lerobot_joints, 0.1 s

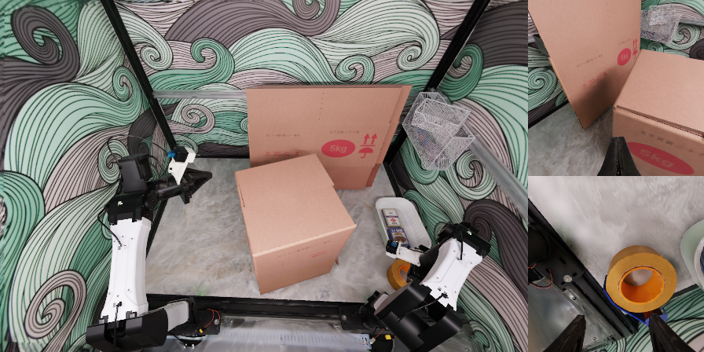R joints -52 67 59 -84 -2 -106, 100 -425 145, 1 4 -100, 81 -59 -2, 57. L joints 9 73 89 -49 61 28, 313 203 408, 53 -80 -27, -83 -56 4, 0. Camera -110 38 911, 64 0 -77, -2 -100 -2
{"right_j1.pos": -52.2, "right_j2.pos": 66.6, "right_j3.pos": 58.9, "right_j4.pos": -84.4, "right_j5.pos": -1.6, "right_j6.pos": -106.2, "right_grip.pos": 63, "left_j1.pos": 9.0, "left_j2.pos": 73.4, "left_j3.pos": 88.6, "left_j4.pos": -48.8, "left_j5.pos": 60.6, "left_j6.pos": 27.7, "left_grip.pos": 0}

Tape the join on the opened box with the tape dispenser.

{"right_j1.pos": -55.5, "right_j2.pos": 64.6, "right_j3.pos": 55.3, "right_j4.pos": -79.6, "right_j5.pos": -0.6, "right_j6.pos": -110.9, "right_grip.pos": 64, "left_j1.pos": 8.8, "left_j2.pos": 74.1, "left_j3.pos": 88.8, "left_j4.pos": -46.2, "left_j5.pos": 60.3, "left_j6.pos": 27.6, "left_grip.pos": 0}
